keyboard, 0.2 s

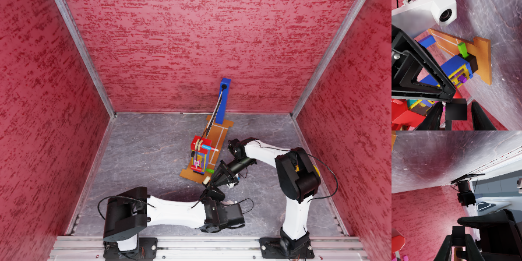R 86 767 348, -80 34 -49, 45 -19 -87, 14. L 64 761 324, 0 49 87, -49 76 -43, 35. Camera 893, 1 77 64, 100 -1 0

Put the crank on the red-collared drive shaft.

R> x14 L> r5 s10
